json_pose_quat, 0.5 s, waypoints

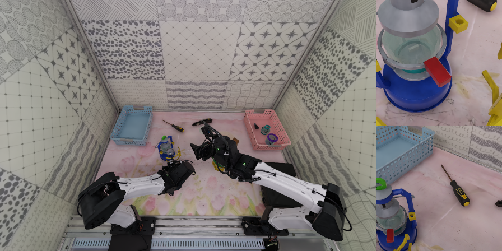R 298 2 271, 75 54 -38, 59 -81 0, 85. L 281 139 102, 84 16 -51, 21 -98 3, 4. Camera -112 59 886, 63 0 -77, 1 -100 1
{"right": {"position": [0.298, 0.002, 0.271], "rotation": [0.170, -0.789, -0.256, -0.531], "gripper": 0.085}, "left": {"position": [0.281, 0.139, 0.102], "rotation": [0.038, -0.864, -0.098, -0.493], "gripper": 0.004}}

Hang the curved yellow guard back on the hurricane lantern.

{"right": {"position": [0.298, 0.002, 0.270], "rotation": [0.170, -0.790, -0.257, -0.530]}, "left": {"position": [0.297, 0.147, 0.099], "rotation": [0.051, -0.861, -0.089, -0.498], "gripper": 0.000}}
